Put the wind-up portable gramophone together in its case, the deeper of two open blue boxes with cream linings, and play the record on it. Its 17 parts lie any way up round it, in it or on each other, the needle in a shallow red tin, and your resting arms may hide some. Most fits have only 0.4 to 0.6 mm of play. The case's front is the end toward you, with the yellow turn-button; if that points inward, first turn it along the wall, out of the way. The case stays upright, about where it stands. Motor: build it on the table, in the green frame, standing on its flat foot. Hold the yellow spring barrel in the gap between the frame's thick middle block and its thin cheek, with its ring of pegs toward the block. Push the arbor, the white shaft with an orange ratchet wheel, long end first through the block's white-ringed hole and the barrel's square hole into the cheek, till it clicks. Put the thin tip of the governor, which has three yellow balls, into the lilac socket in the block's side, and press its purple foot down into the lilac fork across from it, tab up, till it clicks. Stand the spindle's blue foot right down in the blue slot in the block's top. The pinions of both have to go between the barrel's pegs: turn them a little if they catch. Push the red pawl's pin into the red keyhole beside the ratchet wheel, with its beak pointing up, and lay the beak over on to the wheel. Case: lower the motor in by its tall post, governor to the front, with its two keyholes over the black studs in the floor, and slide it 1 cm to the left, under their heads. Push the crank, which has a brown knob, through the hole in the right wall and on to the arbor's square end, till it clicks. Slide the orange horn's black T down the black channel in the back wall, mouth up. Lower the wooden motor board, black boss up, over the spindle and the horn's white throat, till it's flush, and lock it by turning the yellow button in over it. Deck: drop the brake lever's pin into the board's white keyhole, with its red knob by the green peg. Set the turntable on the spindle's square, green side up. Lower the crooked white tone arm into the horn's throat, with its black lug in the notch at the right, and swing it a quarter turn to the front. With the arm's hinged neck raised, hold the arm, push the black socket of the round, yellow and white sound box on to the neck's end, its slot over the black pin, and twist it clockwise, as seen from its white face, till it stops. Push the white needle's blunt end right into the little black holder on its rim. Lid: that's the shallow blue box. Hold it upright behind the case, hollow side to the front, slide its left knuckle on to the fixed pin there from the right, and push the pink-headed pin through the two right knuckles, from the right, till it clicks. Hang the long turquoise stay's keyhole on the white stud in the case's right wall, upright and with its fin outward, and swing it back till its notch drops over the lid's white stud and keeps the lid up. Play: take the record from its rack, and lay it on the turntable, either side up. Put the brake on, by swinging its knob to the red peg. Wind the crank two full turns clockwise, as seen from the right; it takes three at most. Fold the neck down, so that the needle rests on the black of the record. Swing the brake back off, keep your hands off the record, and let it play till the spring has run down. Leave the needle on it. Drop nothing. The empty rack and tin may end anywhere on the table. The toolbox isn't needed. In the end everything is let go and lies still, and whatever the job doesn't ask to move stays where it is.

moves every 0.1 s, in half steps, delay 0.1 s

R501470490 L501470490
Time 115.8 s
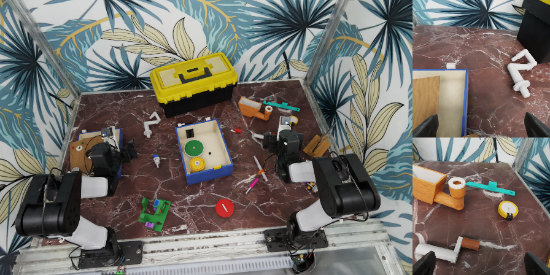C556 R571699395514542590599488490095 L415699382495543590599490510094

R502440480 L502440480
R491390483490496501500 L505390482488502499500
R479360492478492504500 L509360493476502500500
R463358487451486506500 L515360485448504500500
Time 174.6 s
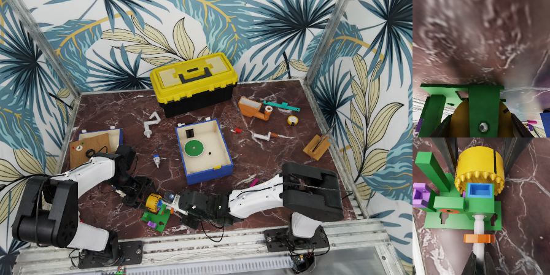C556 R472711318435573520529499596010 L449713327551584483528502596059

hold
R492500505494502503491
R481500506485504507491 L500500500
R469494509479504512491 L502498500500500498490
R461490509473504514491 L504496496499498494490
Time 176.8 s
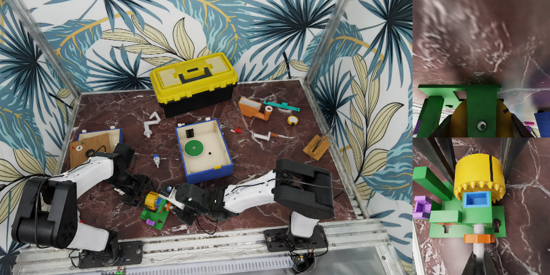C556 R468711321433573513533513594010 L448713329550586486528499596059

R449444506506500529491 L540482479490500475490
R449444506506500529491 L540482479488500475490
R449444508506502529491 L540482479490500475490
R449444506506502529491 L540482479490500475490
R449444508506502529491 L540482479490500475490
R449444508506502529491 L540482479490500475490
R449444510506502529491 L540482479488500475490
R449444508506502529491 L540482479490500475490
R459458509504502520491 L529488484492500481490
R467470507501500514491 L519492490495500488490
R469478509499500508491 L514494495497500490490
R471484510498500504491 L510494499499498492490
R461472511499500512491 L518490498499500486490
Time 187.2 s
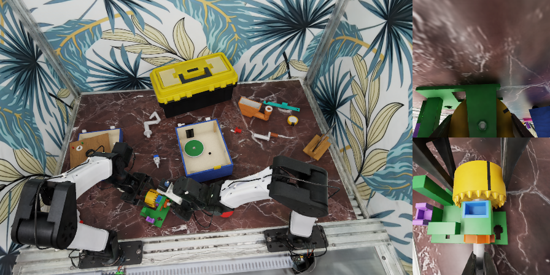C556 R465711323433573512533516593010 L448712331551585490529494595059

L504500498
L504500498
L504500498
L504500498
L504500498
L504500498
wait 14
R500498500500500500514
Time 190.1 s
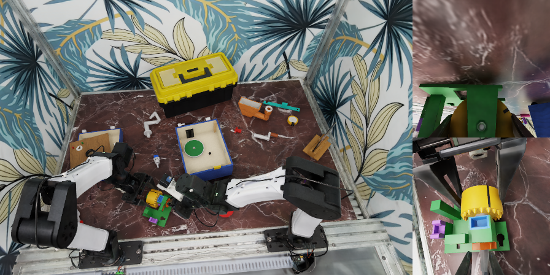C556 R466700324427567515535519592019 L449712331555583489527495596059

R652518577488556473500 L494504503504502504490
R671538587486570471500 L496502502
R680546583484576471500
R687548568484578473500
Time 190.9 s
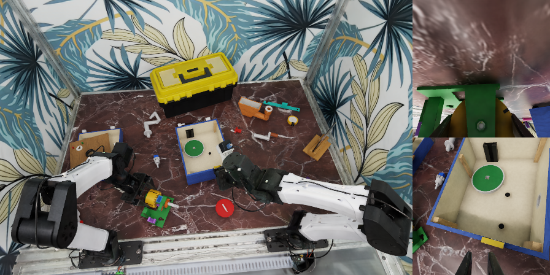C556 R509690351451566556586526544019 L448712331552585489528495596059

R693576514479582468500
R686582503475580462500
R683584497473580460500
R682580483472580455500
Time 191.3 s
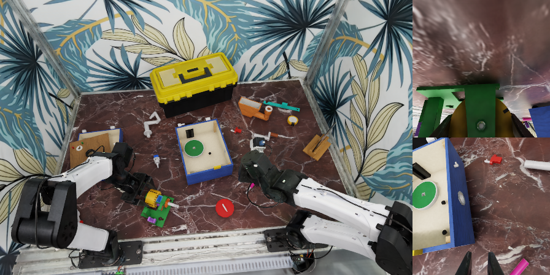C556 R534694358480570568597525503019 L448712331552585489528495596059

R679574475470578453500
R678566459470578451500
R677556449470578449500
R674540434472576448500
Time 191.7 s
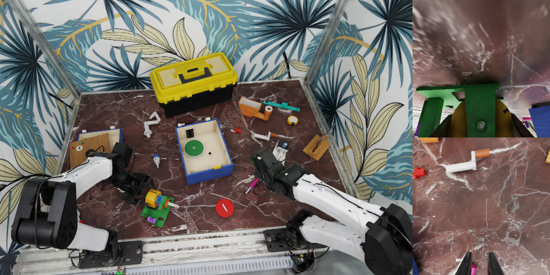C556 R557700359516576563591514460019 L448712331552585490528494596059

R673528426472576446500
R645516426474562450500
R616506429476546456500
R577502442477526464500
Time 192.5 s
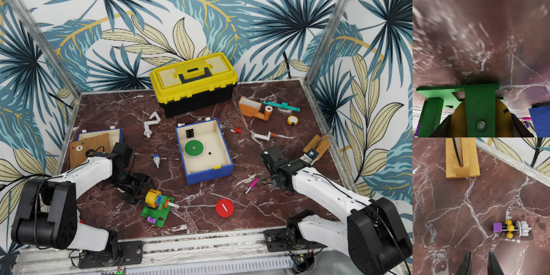C556 R583703352555572542563496423019 L448712331552585490528494596059

R529506464476500478500
R525504468477498482500
R518502473483498487500
R514502481487498491500
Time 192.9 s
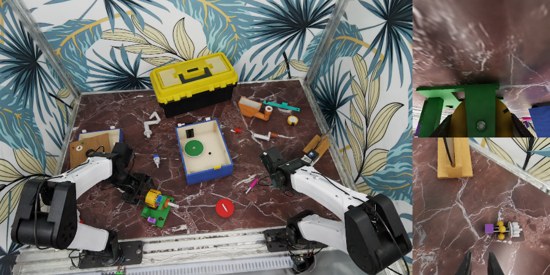C556 R585703350560570538562489423019 L448712331552585490528494596059

R507502487491498493500
R505502492492498497500
R500502496
hold
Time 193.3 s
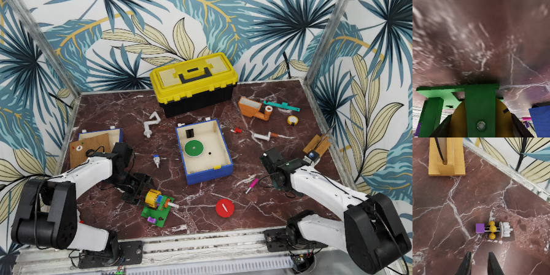C556 R586703348562570535562483424019 L448712331552585490528494596059

hold
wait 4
R511516509
R523528514502500500500
R529536516
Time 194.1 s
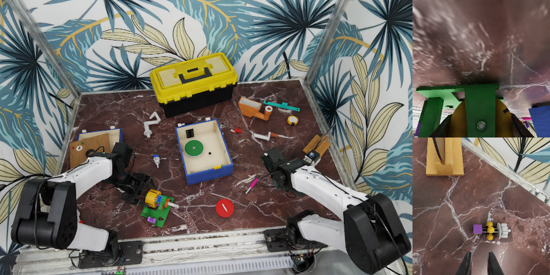C556 R588704348563570534562482423019 L448712331552585490528494596059

R517534513
R511528517502494502500
R508526519504494502500
R511528513
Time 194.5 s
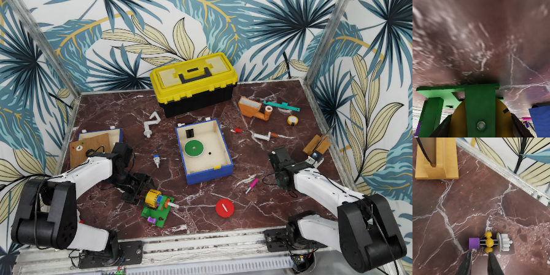C556 R592707349564569534561481423019 L448712331552585490528494596059

R509526511
R503520510
R503518510
R505520508
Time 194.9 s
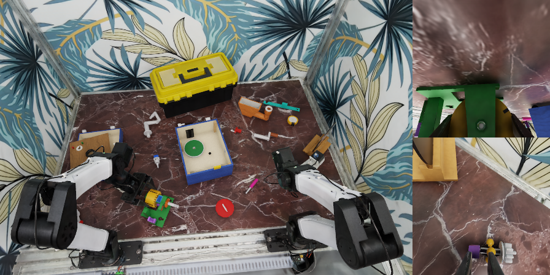C556 R594710351564569534561481423019 L448712331552585490528494596059

R510524505
R506522504
R502518504
R498512504
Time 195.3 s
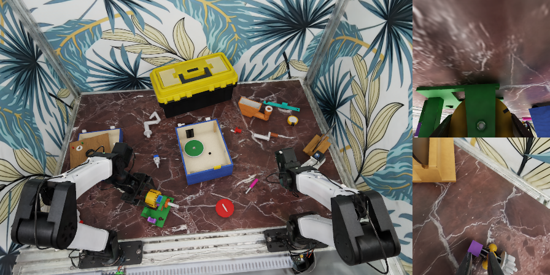C556 R595711352564569534561481424019 L448712331552585490528494596059

R498512502
R498512500
R498512498
R498510498
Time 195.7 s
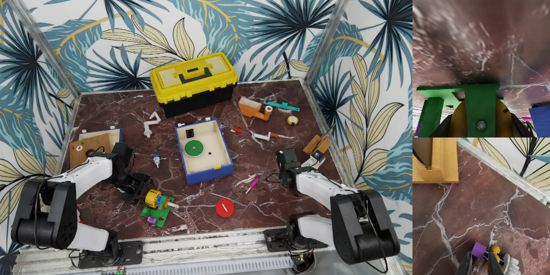C556 R595712352563569535562482424019 L448712331552585490528494596059

R498506500
hold
hold
R500500498500500500493
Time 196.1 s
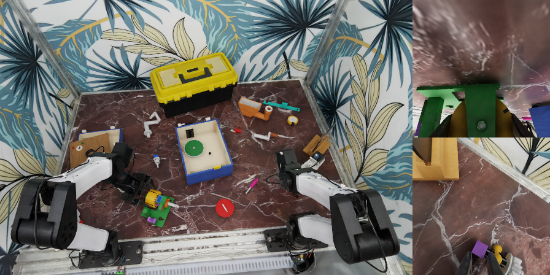C556 R595713352562570536563483424019 L448712331552585490528494596059

R500500498500500500493
hold
hold
hold
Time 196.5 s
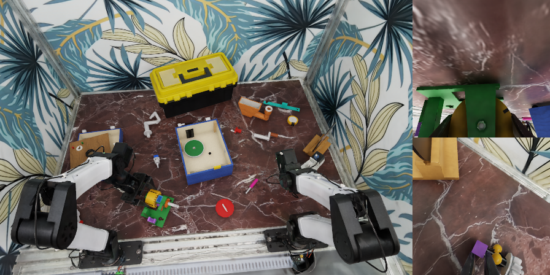C556 R595713352562570536563483424013 L448712331552585490528494596059

hold
R500498500500500500488
R500498500500500500488
hold
hold
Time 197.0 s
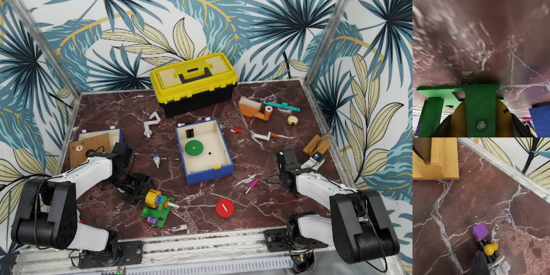C556 R595713352562570536563483424000 L448712331552585490528494596059

hold
hold
hold
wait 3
R500500500500500500521
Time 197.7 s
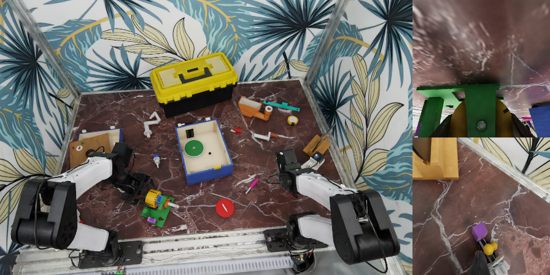C556 R595713352562570535563483424000 L448712331552585490528494596059

R500500500500500500521
R500500502500500500515
hold
hold
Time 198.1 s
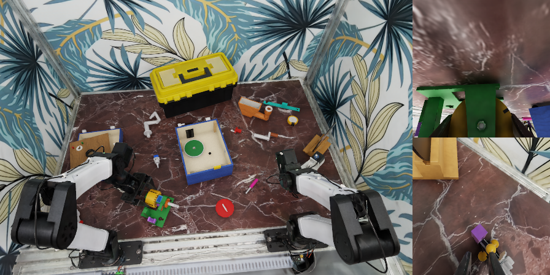C556 R595713352562570535563482424021 L448712331552584490528494596059

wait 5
R488486495
R475474488
R467462483
R466454479
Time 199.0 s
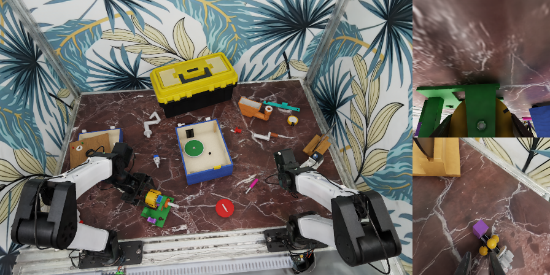C556 R592712351561571536564482425021 L448712331552584490528494596059

R472454470500508496500
R477456464498510496500
R491468469499510494500
R504480476500510494500
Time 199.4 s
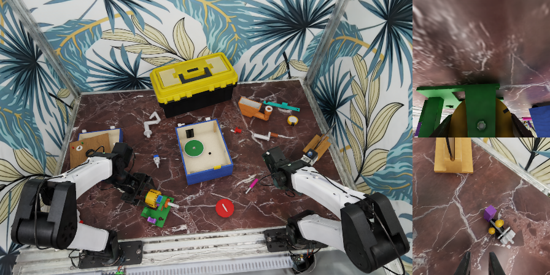C556 R585706350559572537565484426021 L448712331552584490528494596059

R512488481501508492500
R511488489503506492500
R508488495503502492500
R506488497504502494500
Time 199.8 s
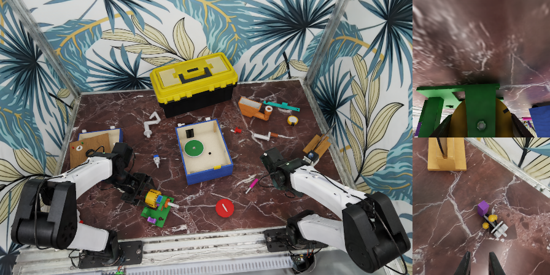C556 R586705348561572534563483424021 L448712331552584490528494596059

R504490500
R502492500
R502496502
hold
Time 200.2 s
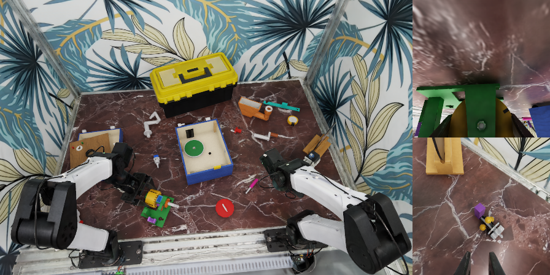C556 R586704347563570535562483423021 L448712331552584490528494596059

hold
hold
R501494508500514502500
R503490512498528504500
R508490521498548506500
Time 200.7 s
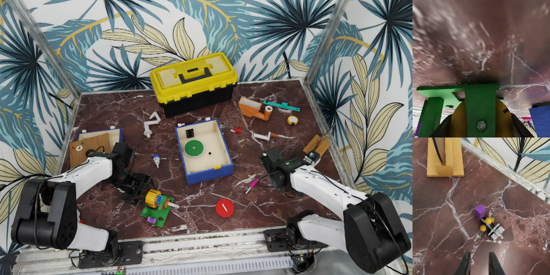C556 R586702348563570534560483422021 L448712331552584490528494596059

R514496521495564508500
R519506518495574508500
R517512511495578508500
R520520506496582506500
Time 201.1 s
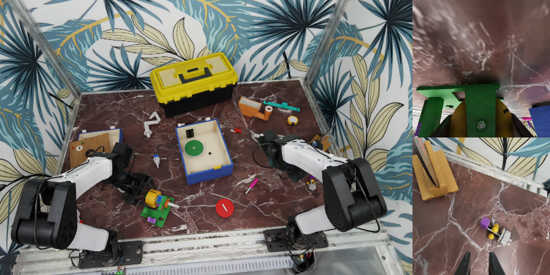C556 R588700356570570514534485407021 L448712331552584490528494596059

R522526500494584501500
R519526490492570499500
R514524479490556499500
R507516468490536501500
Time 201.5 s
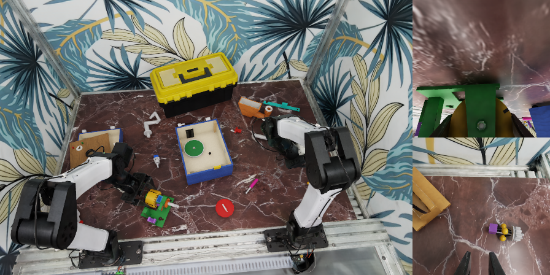C556 R592702362571570490499487401021 L448712331552584490528494596059

R503510468490522503500
R501510468488514503500
R500512470486510505500
R500512474486508505500
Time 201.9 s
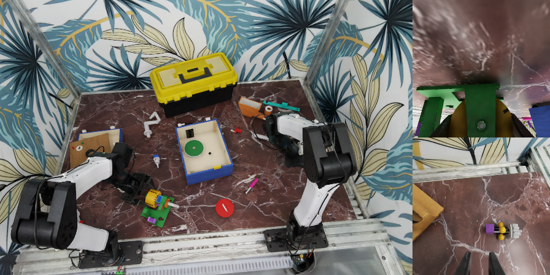C556 R592702361570569484489489401021 L448712331552584490528494596059

R500512474486506505500
R500510480488506503500
R499506486492504501500
R501504490
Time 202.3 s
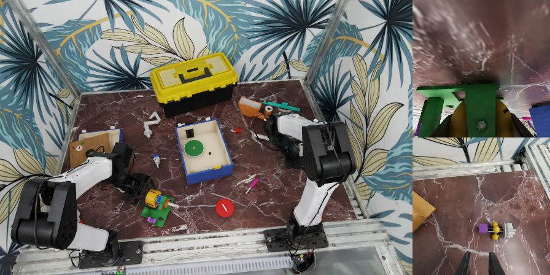C556 R592703358569570479487484402021 L448712331552584490528494596059

R500502496
hold
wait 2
R516514495
R527526490
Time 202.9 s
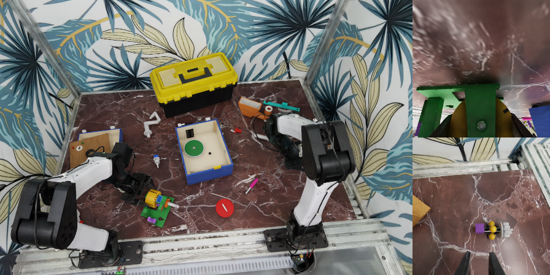C556 R593704357568569477485483403021 L448712331552584490528494596059

R535536489
R526530500502494498500
R521524510506492499500
R521520514506490499500
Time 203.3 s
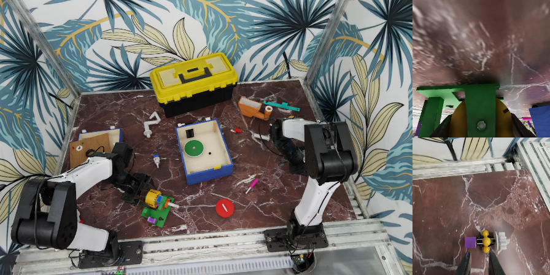C556 R597708354567569474483480404021 L448712331552584490528494596059

R521518510504492496500
R521516510504492496500
R519514512506492495500
R519514510504492494500
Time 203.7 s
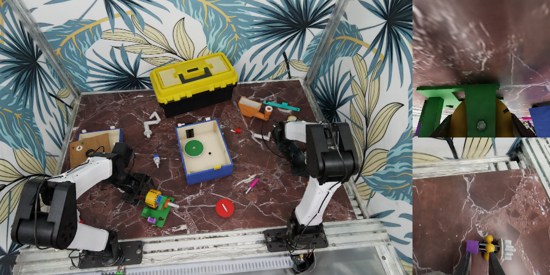C556 R599711353566570474483481403021 L448712331552584490528494596059

R519512510504492494500
R517510509504492496500
R513506509504492496500
R509504511504494496500
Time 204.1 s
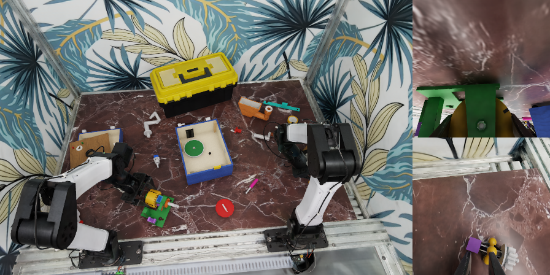C556 R601713353567570475484481403021 L448712331552584490528494596059

R507500513504494494500
R507498511504494494500
R507498511502494494500
R507498511502494494500
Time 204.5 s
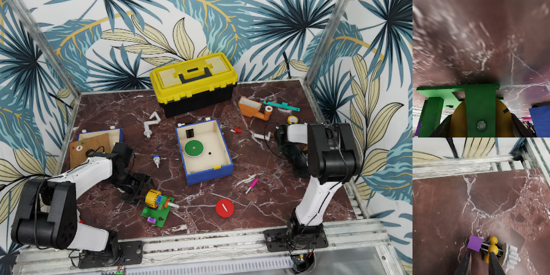C556 R601713353567570475484481403021 L448712331552584490528494596059

R505500508502494496500
R503500506
hold
hold
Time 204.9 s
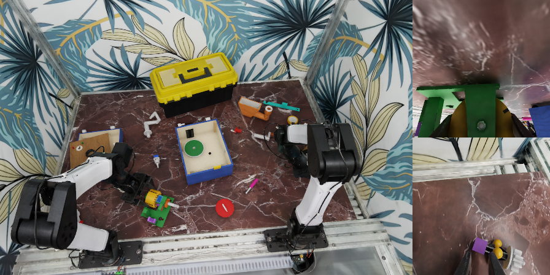C556 R602713354568569478486482403021 L448712331552584490528494596059

hold
hold
hold
R500500498500502500491
R500500498500502500491
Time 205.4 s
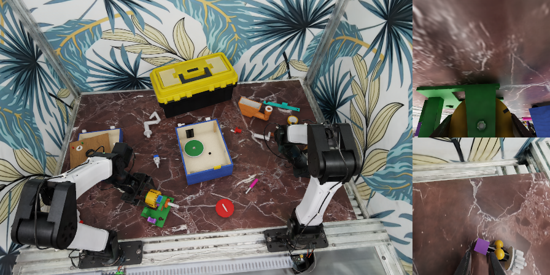C556 R602713354569569478487483402019 L448712331552584490528494596059

R500500498500500500494
hold
hold
hold
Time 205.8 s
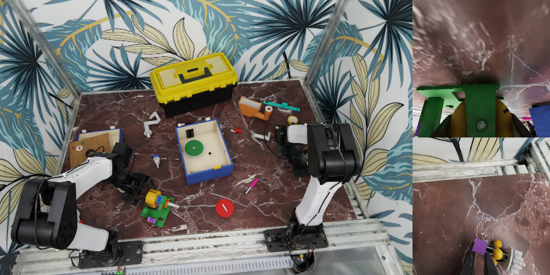C556 R602713354569569478487482403012 L448712331552584490528494596059

R500498502502500500488
R500498502502500500488
hold
hold
